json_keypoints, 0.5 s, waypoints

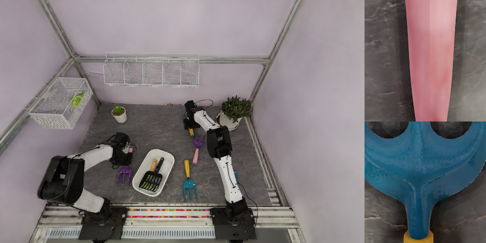R 536 -120 18, 32 5 -95, 17 -99 0, 55. L 270 259 23, 19 -1 -98, -1 -100 1, 18. Camera -120 -46 889, 63 -2 -78, 0 -100 2
{"right": {"points": [498.2, -126.8, 131.1, 529.9, -83.5, 17.4, 542.7, -157.5, 17.6]}, "left": {"points": [247.6, 261.0, 140.5, 269.7, 240.2, 22.9, 270.2, 278.4, 22.4]}}

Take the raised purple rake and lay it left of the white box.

{"right": {"points": [498.2, -126.5, 131.1, 535.0, -110.6, 17.5, 538.3, -130.3, 17.6]}, "left": {"points": [243.9, 262.3, 134.0, 262.6, 225.8, 15.6, 262.8, 298.1, 15.4]}}
